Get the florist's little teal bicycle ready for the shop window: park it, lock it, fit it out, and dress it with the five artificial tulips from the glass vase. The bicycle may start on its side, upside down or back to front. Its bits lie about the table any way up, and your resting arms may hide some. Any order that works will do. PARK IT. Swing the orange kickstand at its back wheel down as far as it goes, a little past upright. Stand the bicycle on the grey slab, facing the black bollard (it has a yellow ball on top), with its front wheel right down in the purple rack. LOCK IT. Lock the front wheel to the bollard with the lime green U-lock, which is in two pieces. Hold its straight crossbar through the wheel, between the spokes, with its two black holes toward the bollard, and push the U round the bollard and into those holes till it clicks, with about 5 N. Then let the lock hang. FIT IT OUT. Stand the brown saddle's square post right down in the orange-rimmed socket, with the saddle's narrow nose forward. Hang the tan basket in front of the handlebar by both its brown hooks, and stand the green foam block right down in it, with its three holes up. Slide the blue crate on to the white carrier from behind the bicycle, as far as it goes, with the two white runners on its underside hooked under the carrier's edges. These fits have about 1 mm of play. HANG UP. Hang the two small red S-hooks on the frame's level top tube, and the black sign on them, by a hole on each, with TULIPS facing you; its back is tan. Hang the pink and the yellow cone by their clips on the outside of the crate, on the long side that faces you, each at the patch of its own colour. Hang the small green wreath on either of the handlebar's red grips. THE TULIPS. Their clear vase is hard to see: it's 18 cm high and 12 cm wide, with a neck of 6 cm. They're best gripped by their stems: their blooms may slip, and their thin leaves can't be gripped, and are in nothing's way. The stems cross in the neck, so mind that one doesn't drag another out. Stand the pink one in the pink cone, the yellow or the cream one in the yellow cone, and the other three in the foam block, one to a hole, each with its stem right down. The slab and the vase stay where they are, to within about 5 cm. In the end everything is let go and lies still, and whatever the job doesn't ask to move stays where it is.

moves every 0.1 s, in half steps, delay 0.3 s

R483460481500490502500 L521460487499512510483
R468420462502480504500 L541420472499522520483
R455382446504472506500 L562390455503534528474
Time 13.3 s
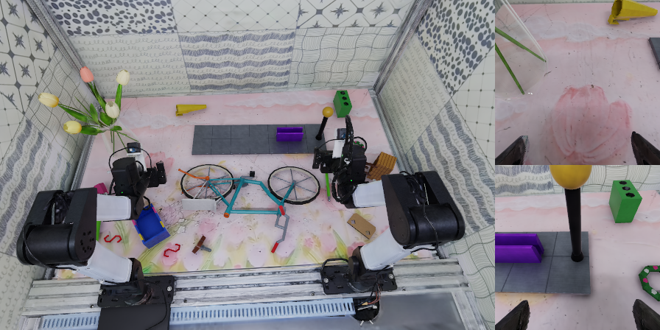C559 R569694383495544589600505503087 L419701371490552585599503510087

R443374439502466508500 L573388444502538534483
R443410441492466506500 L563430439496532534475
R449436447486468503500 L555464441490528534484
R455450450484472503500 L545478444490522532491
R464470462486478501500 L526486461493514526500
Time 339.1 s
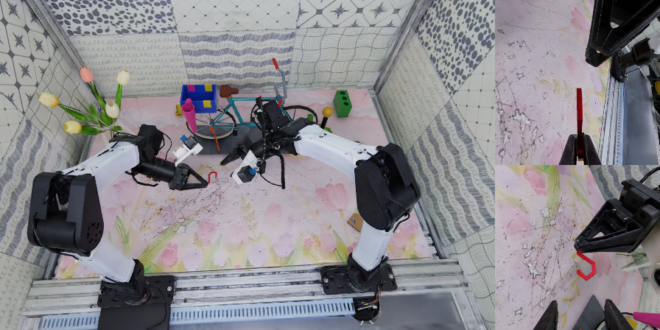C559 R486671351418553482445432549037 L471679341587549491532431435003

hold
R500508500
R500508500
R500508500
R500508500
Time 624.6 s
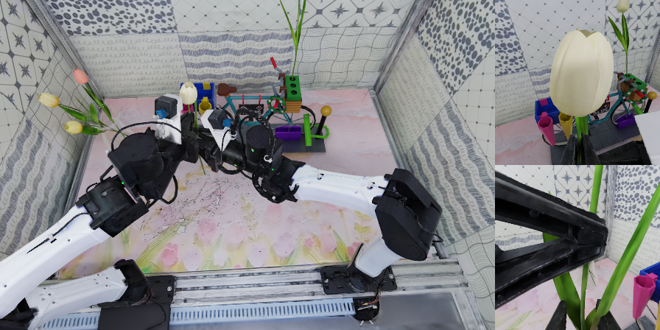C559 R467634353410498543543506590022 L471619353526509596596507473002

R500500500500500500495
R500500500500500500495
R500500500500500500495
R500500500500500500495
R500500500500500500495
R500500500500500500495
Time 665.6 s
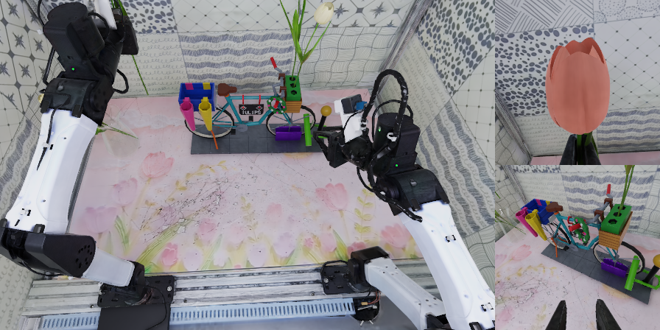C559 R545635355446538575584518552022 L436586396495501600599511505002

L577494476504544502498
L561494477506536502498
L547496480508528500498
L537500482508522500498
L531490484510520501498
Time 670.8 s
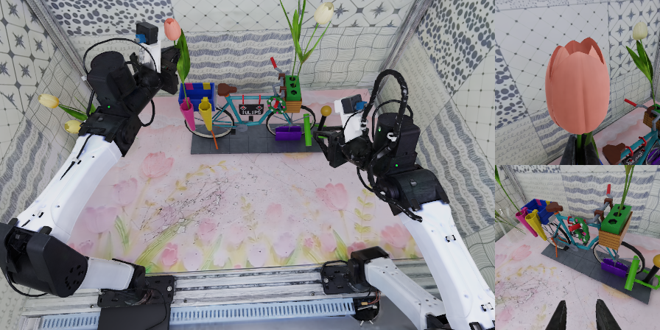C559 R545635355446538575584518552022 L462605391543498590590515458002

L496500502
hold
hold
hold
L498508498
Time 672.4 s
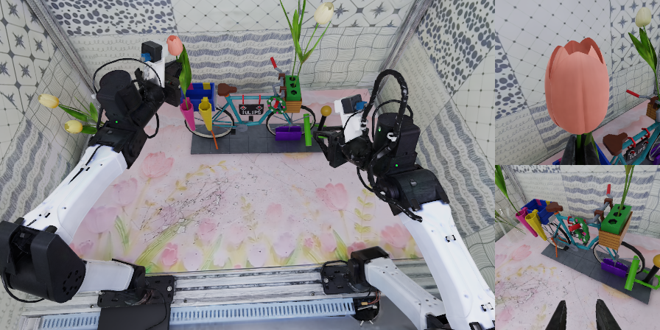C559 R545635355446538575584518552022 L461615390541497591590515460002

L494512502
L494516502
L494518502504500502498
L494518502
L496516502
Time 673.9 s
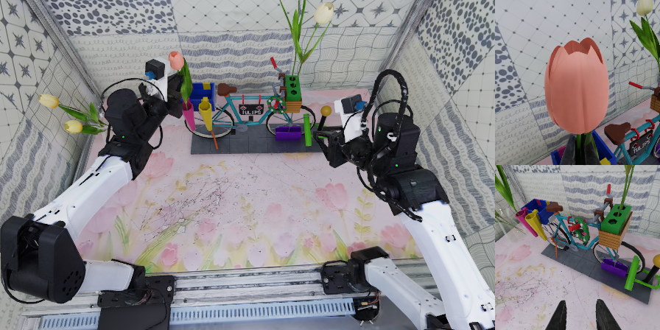C559 R545635355446538575584518552022 L460623389540494591591516461002

L498510506
L500510506
L500510506
L500508506
L500510506
L500508506
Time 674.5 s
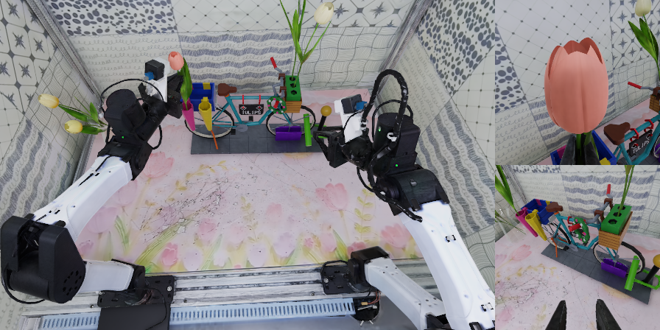C559 R545635355446538575584518552022 L460623389541493591590516461002

L500508504
L500508504
L500508504
L500508502
L500508502
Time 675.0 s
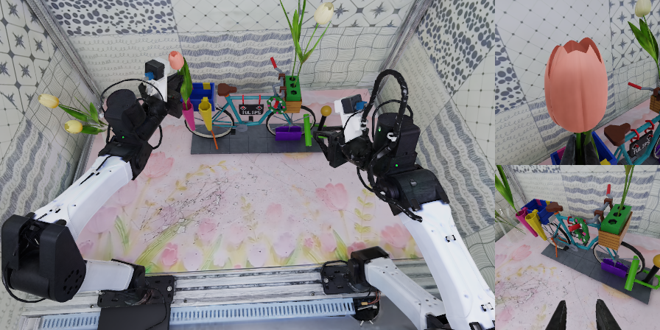C559 R545635355446538575584518552022 L460623389541492591590517461002

L500508502
L500508502
L500508502
L500508502
L500508502
L500508502
L500508502498498502520
L500506502498498502520
L500506500498500498515
L502484492502502494500
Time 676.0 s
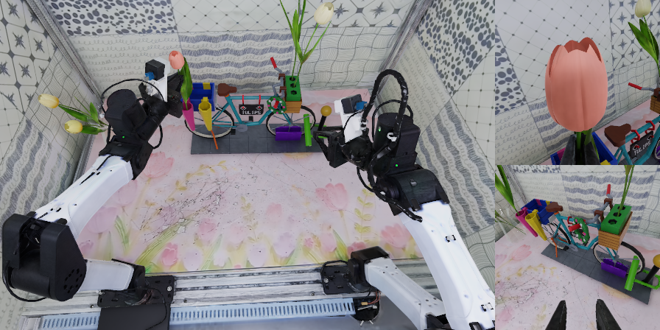C559 R545635355446538575584518552022 L460623390541492591590517461004

L503472488508502492500
L503472488508502492500
L499474480508502492500
L495474472506502492500
L492476466506502494500
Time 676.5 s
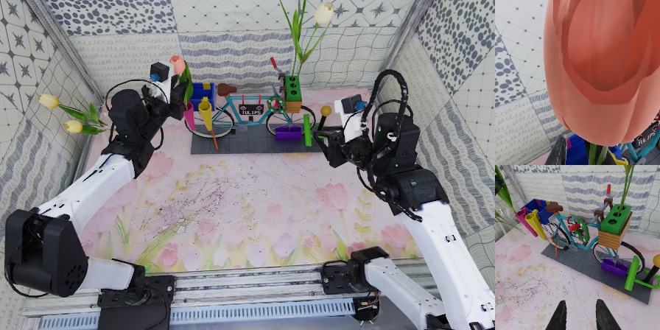C559 R545635355446538575584518552022 L460628391539498592590519462021

L490480465506502496500
L488488467
L487494471
L491494474
L495496476
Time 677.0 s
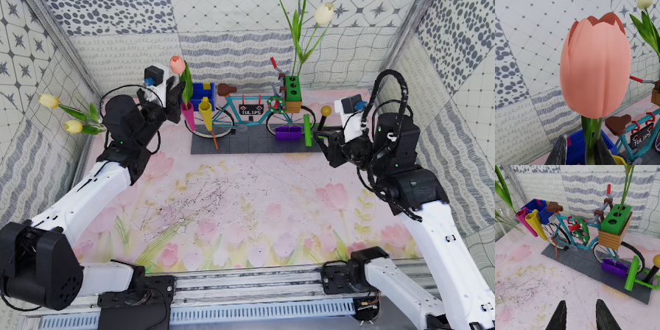C559 R545635355446538575584518552022 L458625387539494592591518462021

L495498478
L497500478
L497500478
L501498482
L501500488
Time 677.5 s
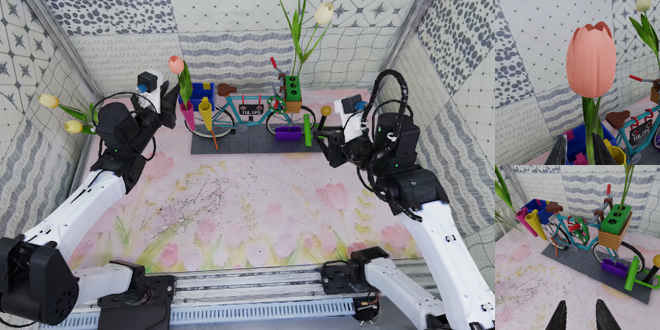C559 R545635355446538575584518552022 L456625382538493592591518464021

L504502492498506498500
L504506494496506498500
L504504494496506500500
L504502494
L504502494
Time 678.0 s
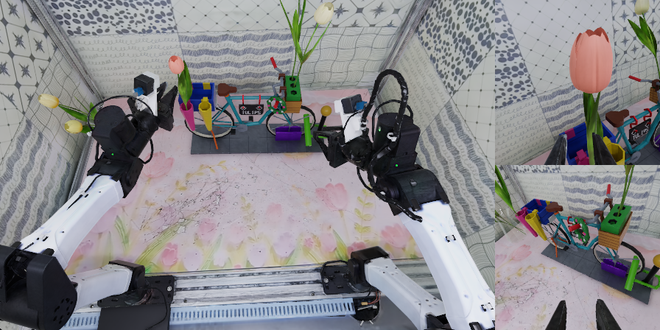C559 R545635355446538575584518552022 L455624381538492592591518464021

L504498496
hold
hold
hold
hold
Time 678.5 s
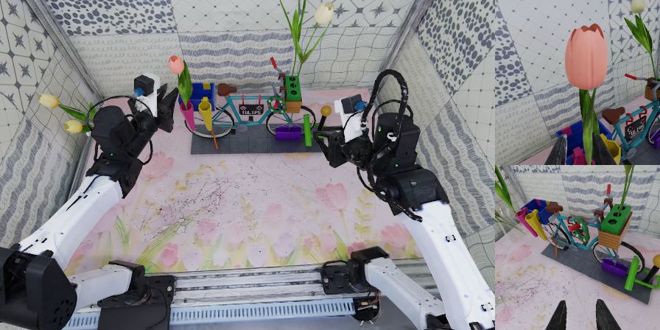C559 R545635355446538575584518552022 L456625380540494591591518462021

L500496500
L478508499504486492500
L456520500507472484500
L438532499509462476507
L426530502511454473507
L420518502516450471507
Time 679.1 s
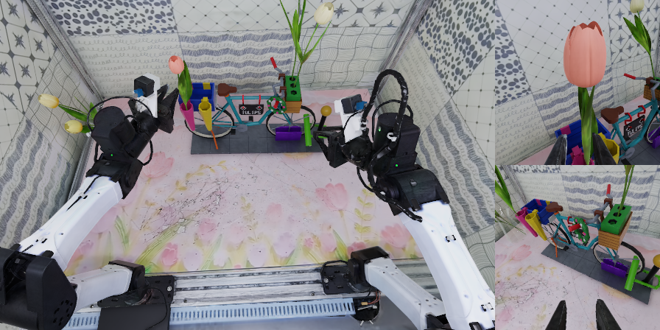C559 R545635355446538575584518552022 L455626379539494592591516462021

L418512500520448471500
L416514500520448471500
L418522500518448471500
L418528500516448471500
L418528498516448471500
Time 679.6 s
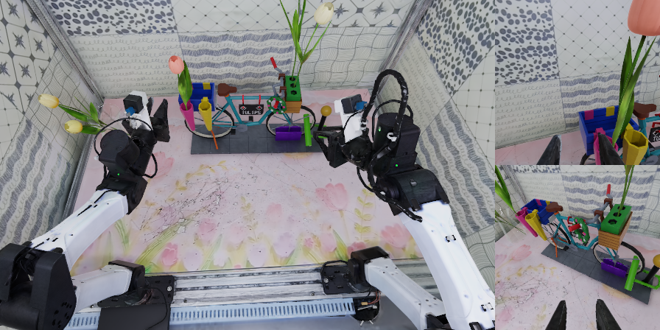C559 R545635355446538575584518552022 L444635379514487598599504486030

L416528496516448471500
L416530492516448471500
L418532490516448471500
L419536488514448471500
L419538486514448471500
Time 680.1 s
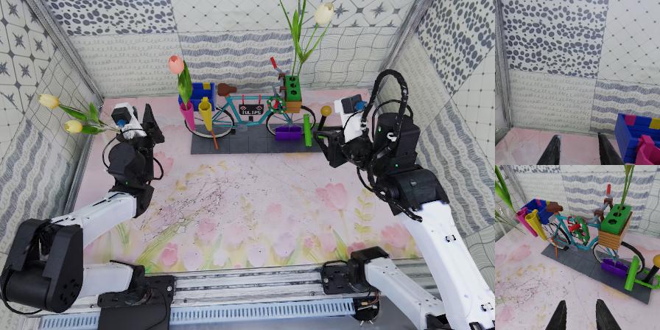C559 R545635355446538575584518552022 L431641380483481597598489515030

L419540484514448471500
L417542484514448471500
L417542484512448471500
L419538486514448471500
L423534488516448471500
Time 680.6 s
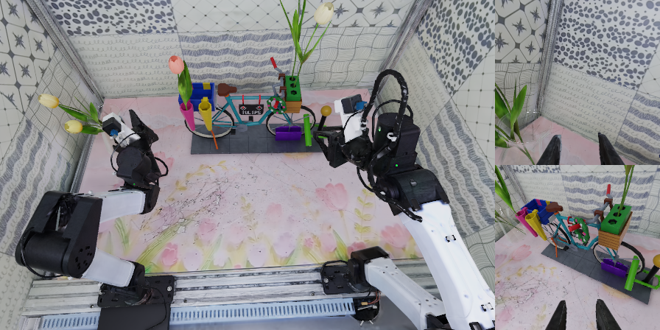C559 R545635355446538575584518552022 L418649380453481586587472541030

L444526489511462479500
L451530487509466480500
L455530488507468482500
L454534494505468482500
L466530496501476488500
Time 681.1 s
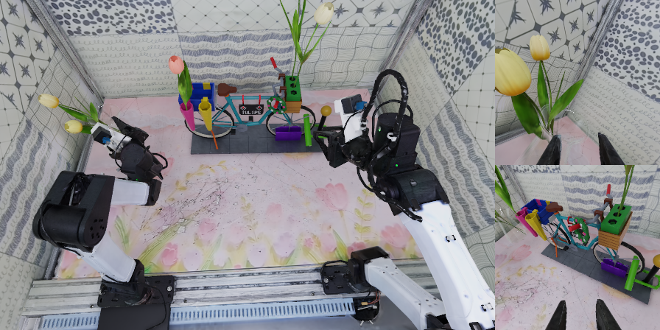C559 R545635355446538575584518552022 L405655379429485569567456560030

L472530497499480490500
L476532499497482490500
L478534501496482492500
L478536501494482492500
L480536501492484494500
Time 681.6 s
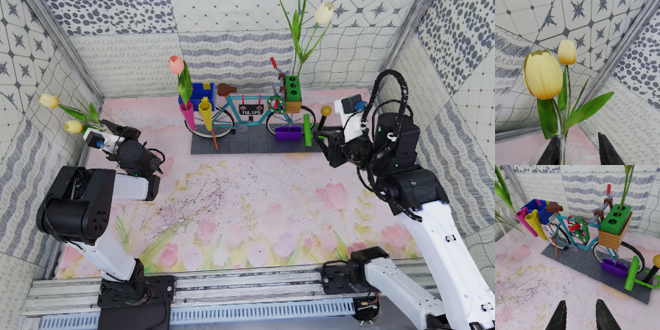C559 R545635355446538575584518552022 L398656377419488557554447565030

L478534499492484494500
L480532501494484494500
L486532501492488494500
L492528502492492496500
L494526502490494497500
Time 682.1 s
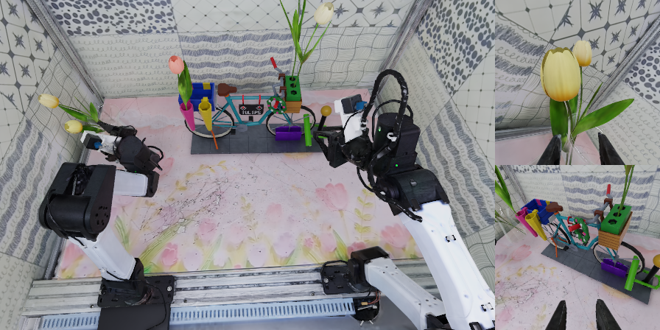C559 R545635355446538575584518552022 L394658377414491550546443568030

L496522502490494499500
L496520502492494500500
L496518502492496502500
L498516502492496502500
L498514502494498502500
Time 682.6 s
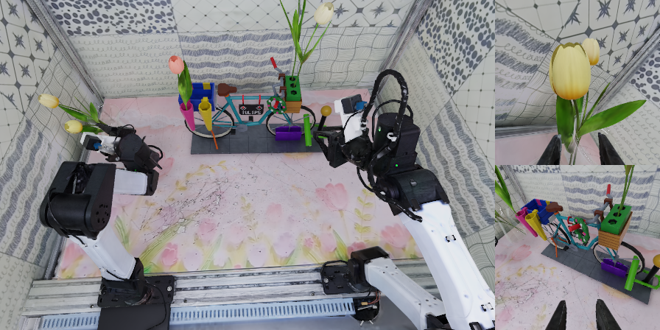C559 R545635355446538575584518552022 L393660377412493547542442569030

L500506500
hold
hold
hold
hold
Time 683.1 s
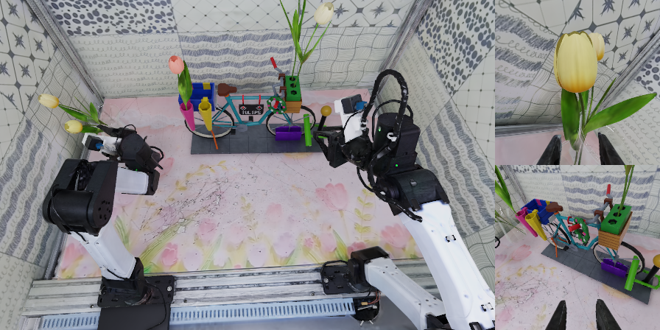C559 R545635355446538575584518552022 L393662377412494546541444572030

L490496507504500498500
L479492513506502496500
L473494517506502496500
L477498521504504498500
L483500523502506498500
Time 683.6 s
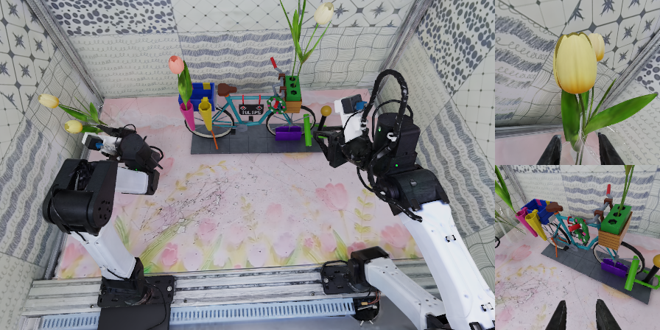C559 R545635355446538575584518552022 L392662377411494545541444572030

L487502523500508498500
L491504520500508498500
L491504518500508500500
L491504518500508500500
L491502518500508500500
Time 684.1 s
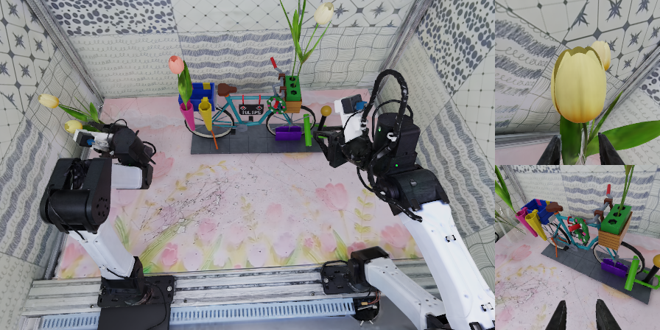C559 R545635355446538575584518552022 L386661379410494543539443572030

L495500518502506498500
L497500516502506498500
L499502514500506498500
L499504510500506498500
L501504510500506498500
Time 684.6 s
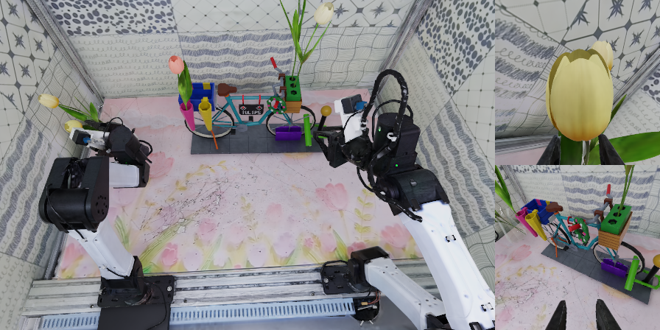C559 R545635355446538575584518552022 L384661381410493544539443572030

L504502508502506500500
L504502508502506500500
L504502508502506500500
L504500506
L502498504
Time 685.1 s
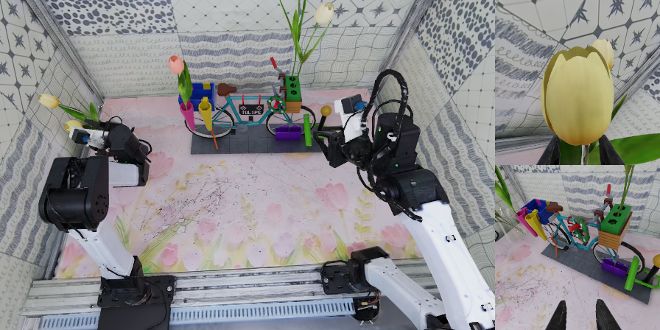C559 R545635355446538575584518552022 L384661381411494544539443572030

hold
hold
hold
L500500498500500500495
L500500498500500500495
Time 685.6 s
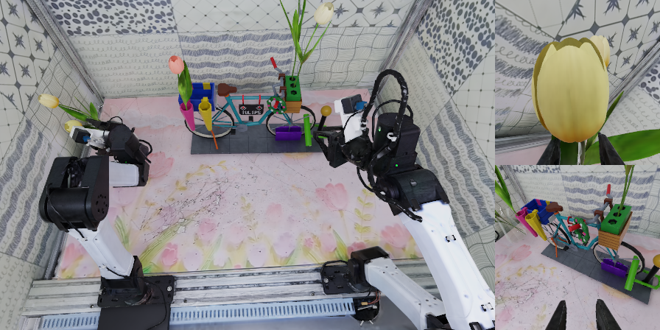C559 R545635355446538575584518552022 L384661382412494546541443571030

L500500498500500500495
L500500498500500500495
L500500498500500500495
L500500498500500500495
L500502498500500500495
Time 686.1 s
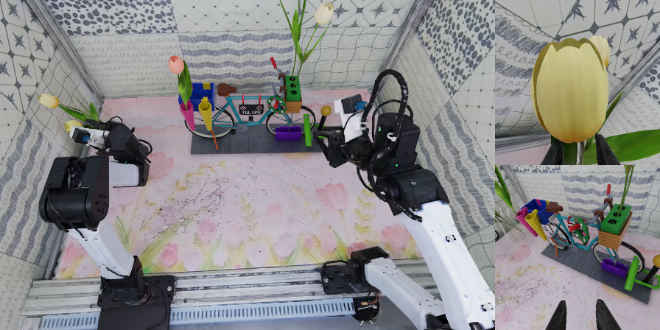C559 R545635355446538575584518552022 L384661382412494547541442571024

L500502498500500500495
L500502498500500500495
L500502500498500500495
L500502500498500500495
L500502500498500500495
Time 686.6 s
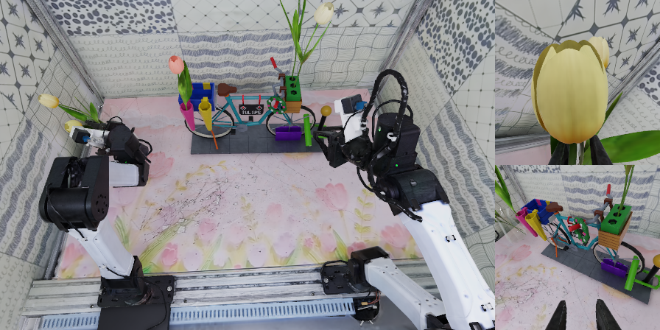C559 R545635355446538575584518552022 L384661382412493547541442570015

L500502500498500500495
L500502500498500500495
L498504498498498500495
L498504498
L498504498
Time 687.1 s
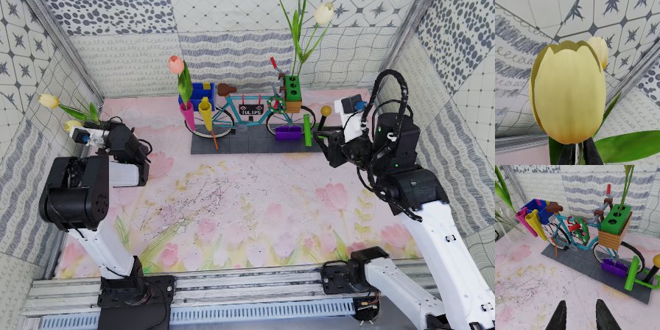C559 R545635355446538575584518552022 L384661383412493547542442570005

L498504498
L498504498
L498504498498498500509
L498504498
hold
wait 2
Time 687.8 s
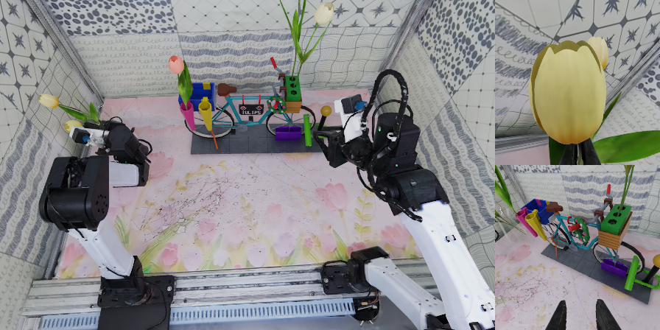C559 R545635355446538575584518552022 L384661383412493547542442570003

L500488500492500500500
L500472498486500501500
L500458500480500501500
L502446500476500503500
L502440504476500503500
L502434504480500505500
L502430502484500503500
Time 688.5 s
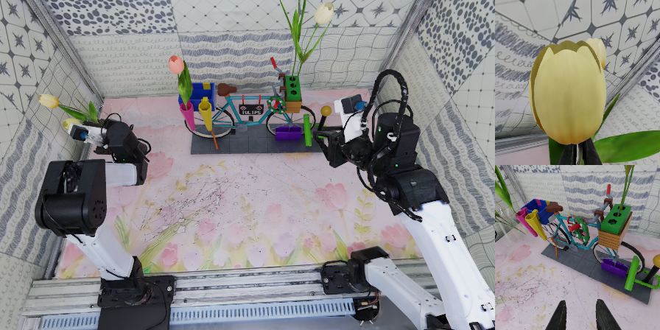C559 R545635355446538575584518552022 L384659382412496547542446573004

L504430498488500503500
L502426492492500504500
L503424488494500504500
L503422486
L503420486496500502500
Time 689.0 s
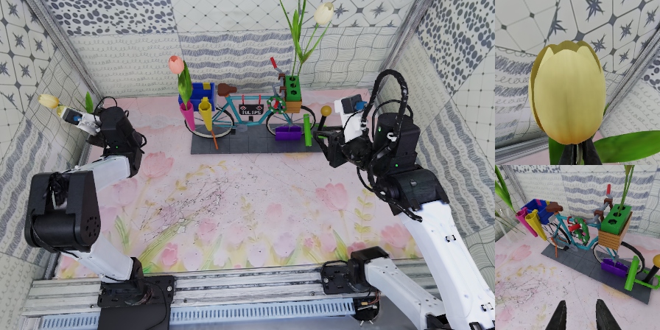C559 R545635355446538575584518552022 L384651383412502547542458580004

L503420486
L501420484498498502500
L501416484498498502500
L501412484496498502500
L501400484496498504500
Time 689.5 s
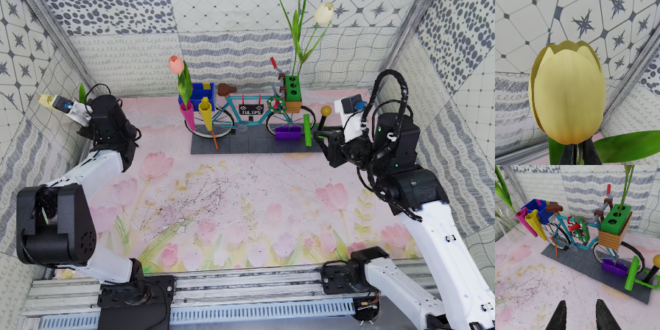C559 R545635355446538575584518552022 L384642382412504548543464583004

L501392484496500504500
L501386484494500504500
L503386486492500504500
L503388488492500502500
L503392490490498501509
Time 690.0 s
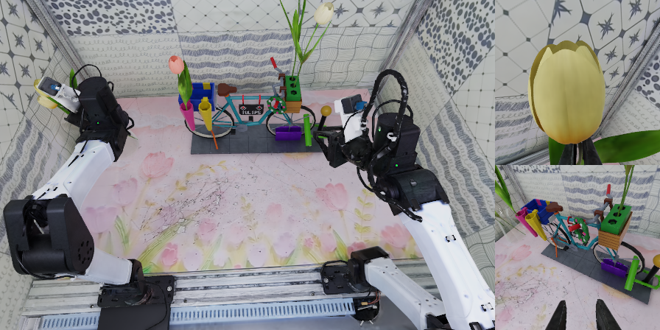C559 R545635355446538575584518552022 L384629382412506547543469585004

L504398494490498501500
L504408502488500503500
L506448504488500501500
L506478502490502501500
L506494498494502500500
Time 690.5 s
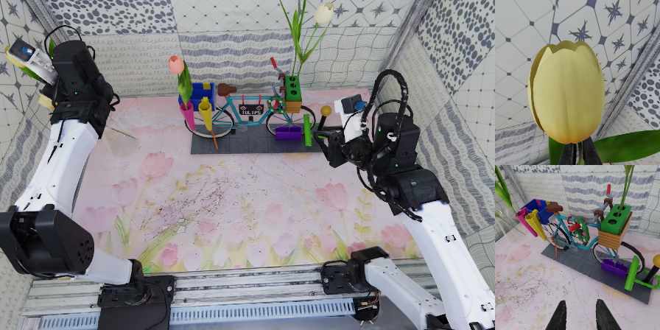C559 R545635355446538575584518552022 L383608382412507546543473586004

L506490498
L508484500
L508480500506502500500
L504478500508500500500
L502482500508500500500
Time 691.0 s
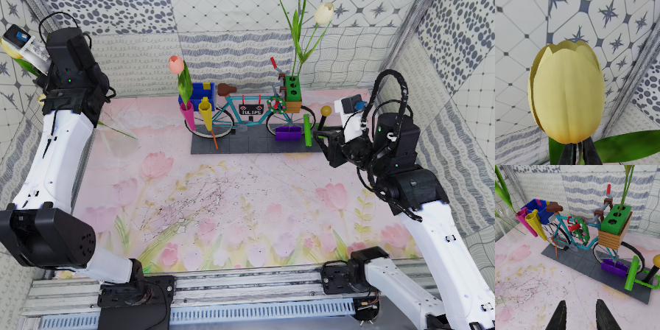C559 R545635355446538575584518552022 L383606382412510546543480588004

L502488500
L502494500
L502496500
L502496500
hold
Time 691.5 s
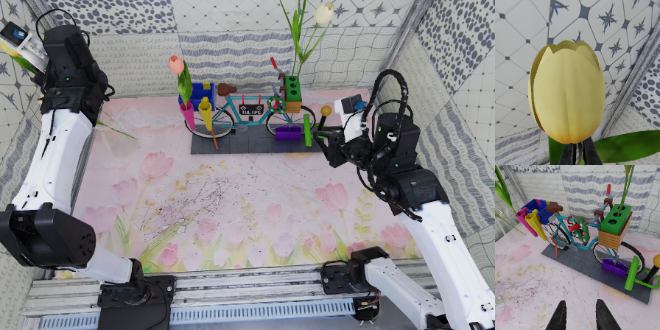C559 R545635355446538575584518552022 L383604382412509546543478588004

hold
hold
hold
hold
R478500497504488502500 L528506491498512502490
